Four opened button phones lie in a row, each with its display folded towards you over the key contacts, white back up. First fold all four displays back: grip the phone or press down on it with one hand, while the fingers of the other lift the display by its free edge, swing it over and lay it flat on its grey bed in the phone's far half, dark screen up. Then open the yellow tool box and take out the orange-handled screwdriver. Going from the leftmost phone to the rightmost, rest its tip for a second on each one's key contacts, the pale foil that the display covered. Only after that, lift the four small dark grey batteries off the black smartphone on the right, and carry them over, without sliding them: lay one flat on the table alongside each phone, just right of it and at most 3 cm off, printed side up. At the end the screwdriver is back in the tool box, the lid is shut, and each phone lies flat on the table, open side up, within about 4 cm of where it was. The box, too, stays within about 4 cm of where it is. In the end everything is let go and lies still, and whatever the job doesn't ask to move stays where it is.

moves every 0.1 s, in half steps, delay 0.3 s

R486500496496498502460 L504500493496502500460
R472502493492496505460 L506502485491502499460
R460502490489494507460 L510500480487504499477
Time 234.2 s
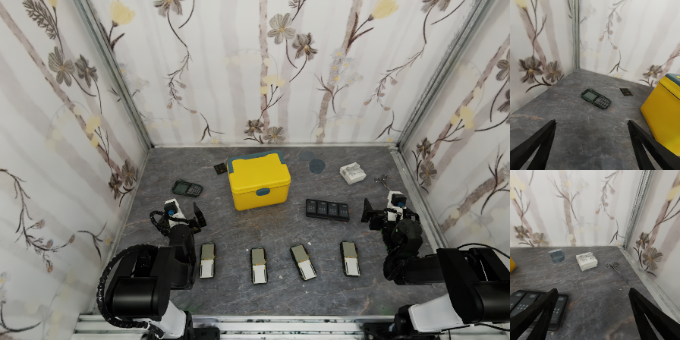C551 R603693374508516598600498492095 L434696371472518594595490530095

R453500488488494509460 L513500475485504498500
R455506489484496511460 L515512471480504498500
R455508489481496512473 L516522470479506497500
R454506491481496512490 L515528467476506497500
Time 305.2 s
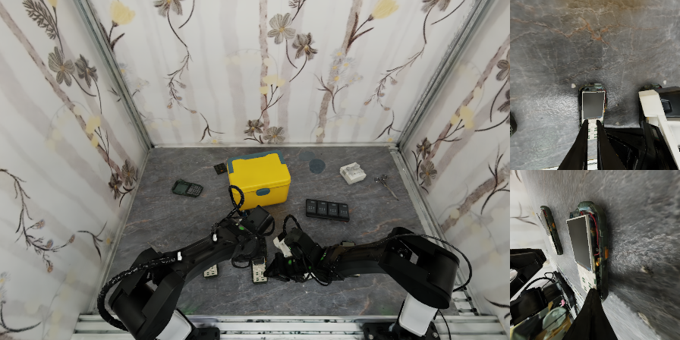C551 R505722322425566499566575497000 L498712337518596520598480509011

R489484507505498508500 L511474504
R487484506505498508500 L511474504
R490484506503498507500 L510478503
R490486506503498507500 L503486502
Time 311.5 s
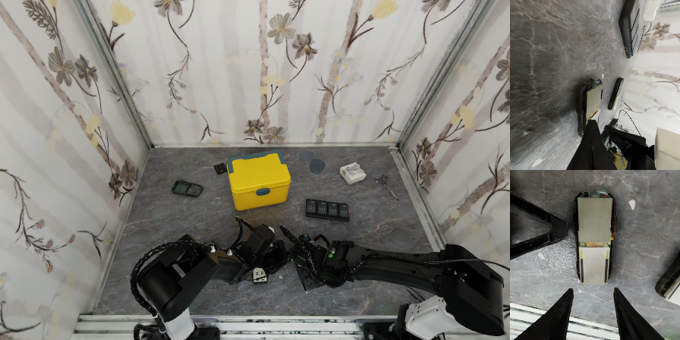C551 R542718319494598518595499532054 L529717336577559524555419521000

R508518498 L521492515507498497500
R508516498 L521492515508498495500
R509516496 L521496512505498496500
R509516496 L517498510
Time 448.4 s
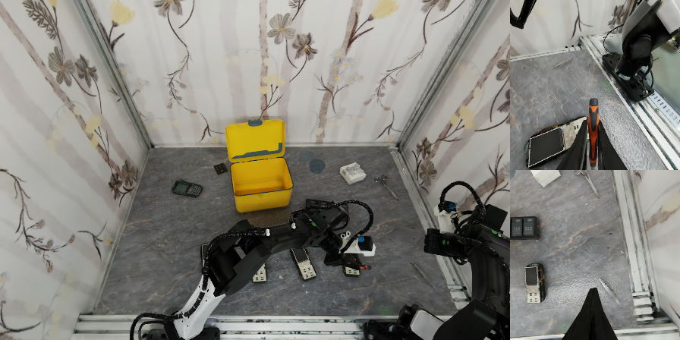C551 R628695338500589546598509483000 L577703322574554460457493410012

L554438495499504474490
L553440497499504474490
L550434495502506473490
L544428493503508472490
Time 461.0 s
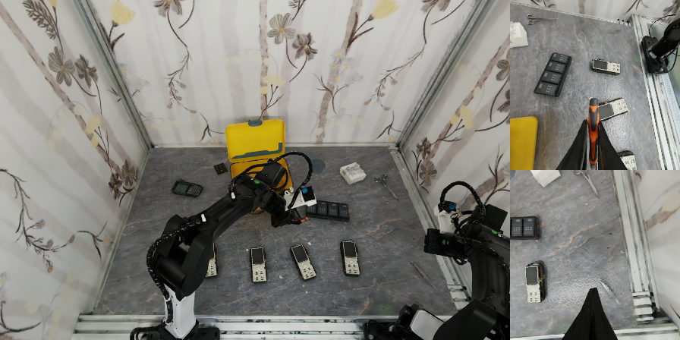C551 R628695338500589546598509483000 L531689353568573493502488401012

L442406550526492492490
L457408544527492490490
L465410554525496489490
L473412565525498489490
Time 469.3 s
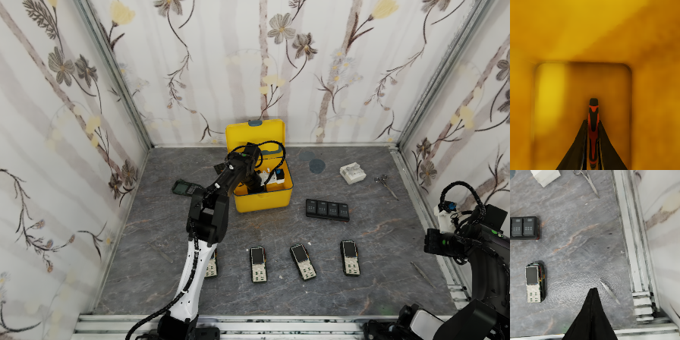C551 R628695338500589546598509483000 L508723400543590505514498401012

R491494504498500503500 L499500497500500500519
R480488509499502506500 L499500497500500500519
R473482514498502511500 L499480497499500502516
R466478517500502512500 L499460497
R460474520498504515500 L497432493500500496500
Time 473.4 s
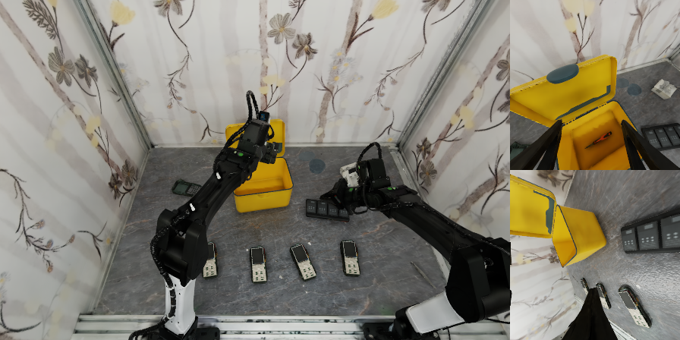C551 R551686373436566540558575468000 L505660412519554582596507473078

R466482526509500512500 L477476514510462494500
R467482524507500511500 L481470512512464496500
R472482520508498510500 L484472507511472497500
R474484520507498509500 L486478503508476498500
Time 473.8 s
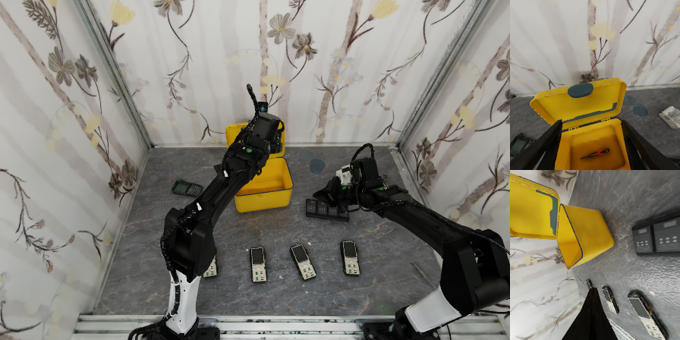C551 R546687375433562541553578467000 L503653416504547588600504494078

R473486519507498509500 L486482503507478500500
R470486519508498510500 L488482504507480500500
R473486519508498510500 L492484502507484500500
R478486517508498507500 L491488499504488500500
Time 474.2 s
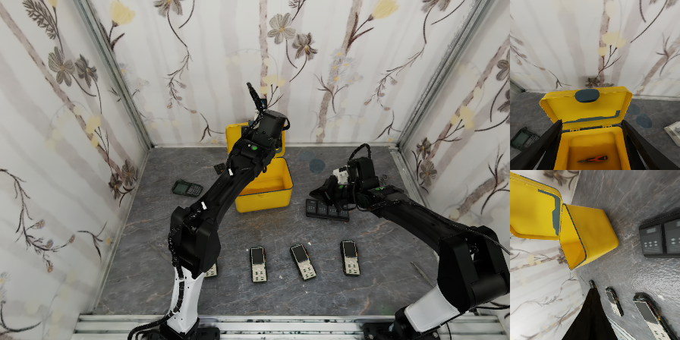C551 R544687377431560541550580467000 L502650418494544590600502506078

R483486513506498506500 L494488499504490500500
R484488511507498504500 L494488499504492500500
R484486511507498504500 L496488500504494500500
R485486510507498504500 L496490500504494500500
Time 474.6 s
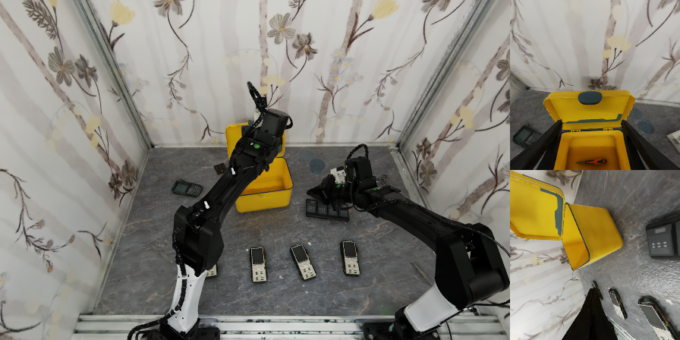C551 R542687378430558541548581467000 L502650418490543590599501511078

R489488510505498503500 L497490501
R493492508 L500492500
R497496505 L500496500
hold
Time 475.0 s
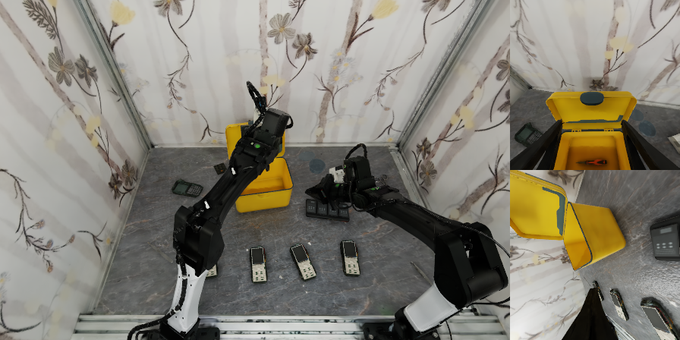C551 R540686378429557542547582469000 L501649418487542590599501513078

hold
hold
R479504511 L499506513504502500490
R461506523 L496514526506502501490
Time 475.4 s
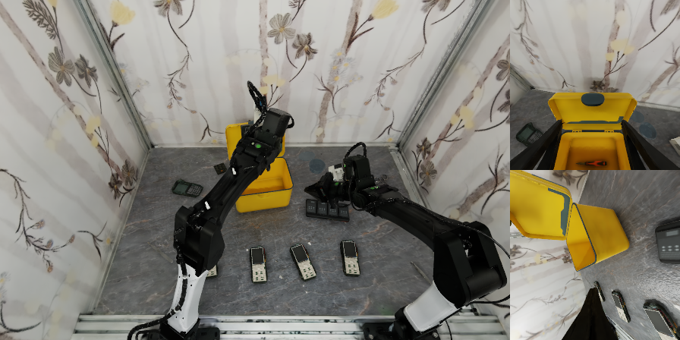C551 R540685379428555542547583470000 L501648418486541590599501515078

R439504536 L495522536510502503494
R437504544 L496532542509502505500
R438504549502506497500 L491536546509502505500
R440506553502508497500 L486530547510500506500
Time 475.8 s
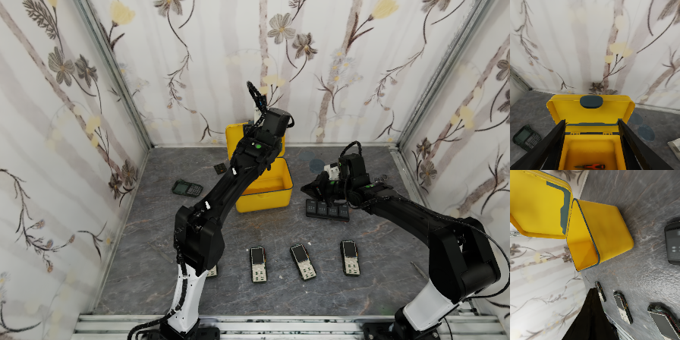C551 R535685381427555540547583470000 L502648419487539591599499514069

R448520548502508497500 L485524549509500505500
R458532543502508497500 L485518552505502503500
R478532529500508496500 L487512541
R490534524500508496500 L490500532
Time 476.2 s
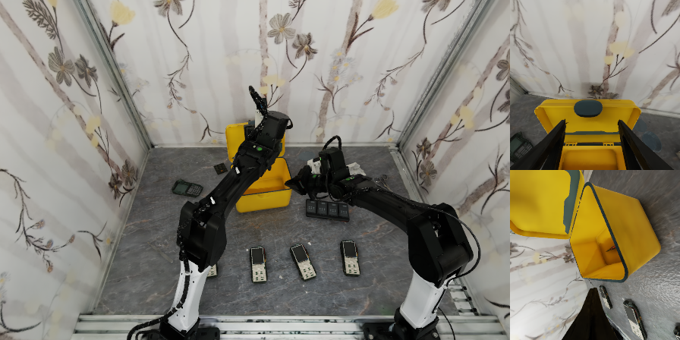C551 R522686388426555539547584472000 L502653425486535593599500514069

R495528520502508497500 L492490521
R495528520504508498500 L496486519504504500500
R497522517504506498500 L498490515504504500500
R502522513503506499500 L495498516
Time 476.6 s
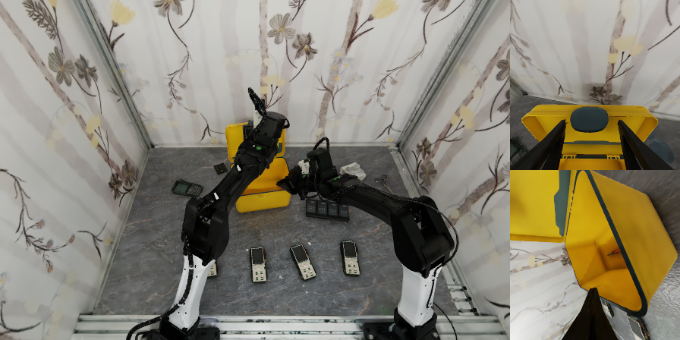C551 R517691391427556539547583470000 L500657431485535593599501516069

R506522510501506498500 L494500515
R507524509502506497500 L494498515
R509534505500506496500 L495496513
R511538502499506495500 L495494513
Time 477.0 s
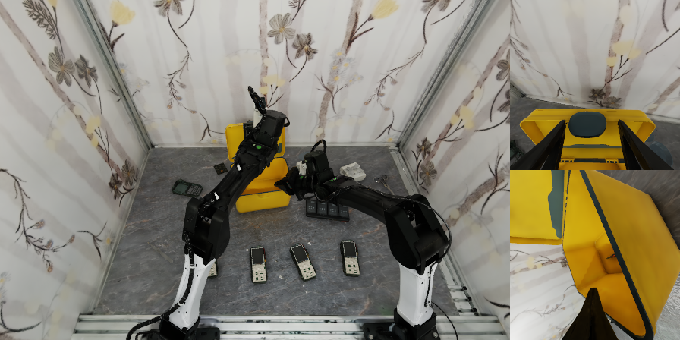C551 R516694392427555540547584471000 L500656432485533593599500516069

R512544500499504495500 L496494511
R511542497496504495500 L496494511
R511538497496504495500 L494494510
R511530497497504493500 L494494510
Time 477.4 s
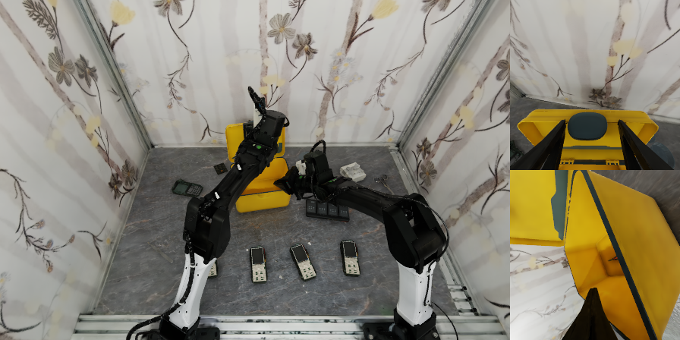C551 R515694393426553541546585472000 L500657432485533593599501516069

R513526498497504493500 L495494509
R514526497497504493500 L499496506
R512526496497504493500 L503498502
R511524497498504496500 L504500500
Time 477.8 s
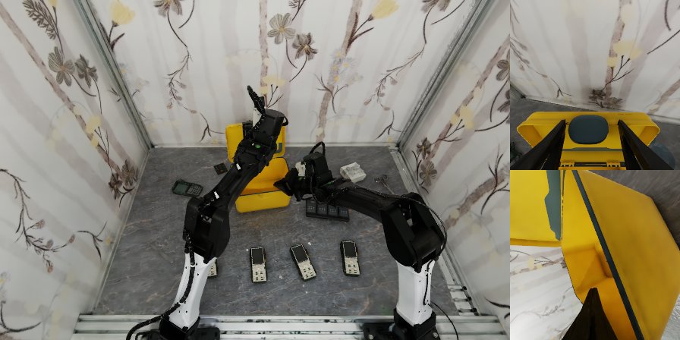C551 R515696394426554541546584472000 L500656433485533593599501515069

R511522497496504495500
R510522494494504494500
R510522494494504494500
R510522494494502494500
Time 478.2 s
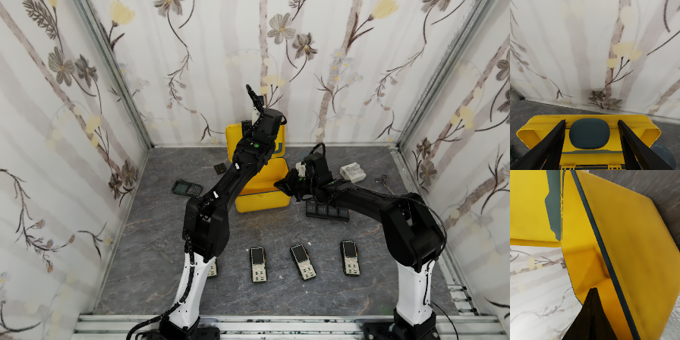C551 R515697394426553542545585473000 L499656434486533594599501514069

R509522493492502493500
R510520492492502493500
R509520493492502493500
R509518493494502494500
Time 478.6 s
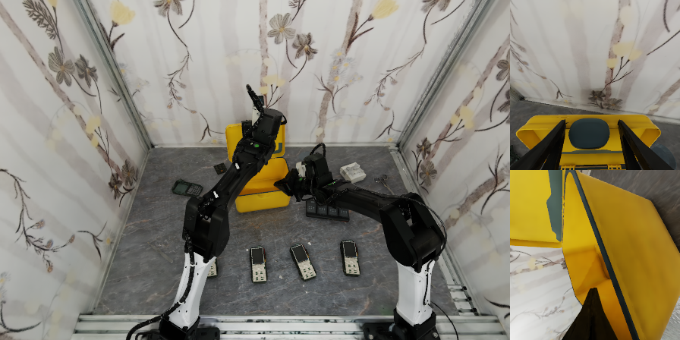C551 R515697394426552543545585474000 L499656434486533594599501514069

R509518493494502494500
R509518493494502494500
R509516493493502496500
R507516492493502496500
R506516494493500496500
R506516494493500496500
R506516494493500496500
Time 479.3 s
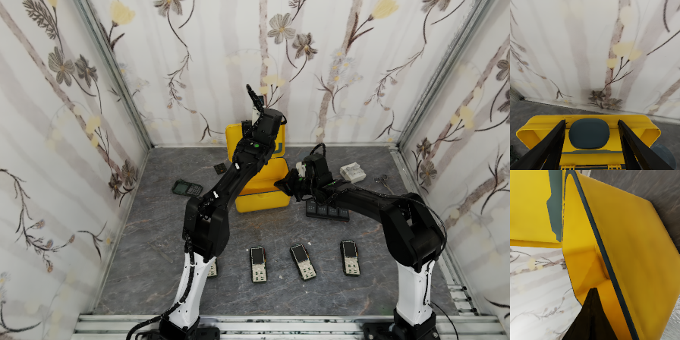C551 R515697394427552544545585474000 L499656434486533594599501514069

R506516494493500496500
R506516494493500496500
R506516494493500496500
R506516494493500496508 L498504496
R506516494493500496500 L495506492
R506516494493500496500 L495508492
R506516494493500496500 L495508492
R507516492493500496500 L496500491497500501495
R506516494495500497500 L494500490497502501495
R506516494495500497500 L494500490497502501495
R506516494495500497500 L494500490497502501495
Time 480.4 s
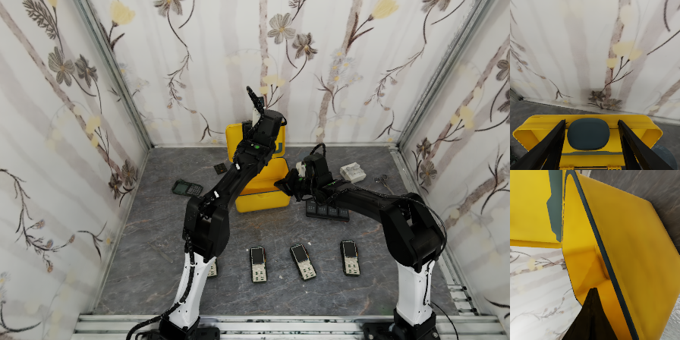C551 R515697394427553544545585474000 L500657434486532594599501514068

R507516492493500496500 L496500491495502501495
R507516492495500497500 L497500493497502501495
R506516494495500497500 L497498493497500501495
R506516494493500496500 L497498493497500501495
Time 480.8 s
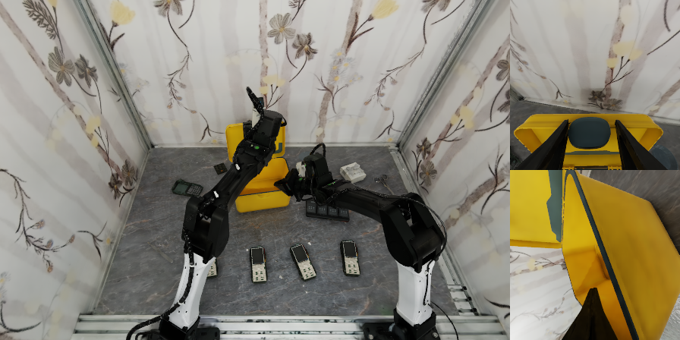C551 R515697394427553544545585473000 L499657434486532594599500514060

R506516494495500497500 L498496496498500499495
R506516494495500497500 L498492499500500500495
R506516494495500497500 L501488498503500499495
R504516493495500497500 L500486500503500499495
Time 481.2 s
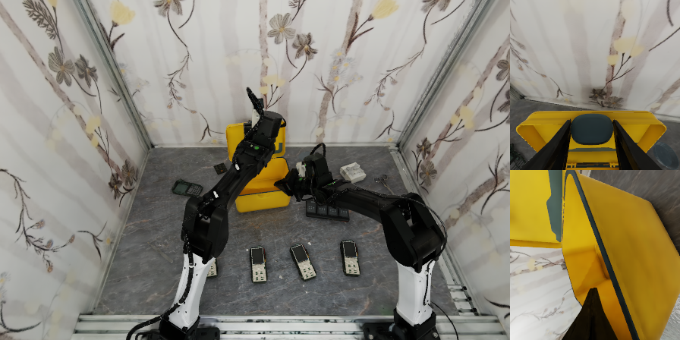C551 R516697394427553544545585473000 L499658433486534593599502514053

R506516494495500497500 L502486501504500498495
R504516493495500497500 L503488499504500498495
R504516493495500497500 L503486495504500498508
R506516494495500497500 L504486489
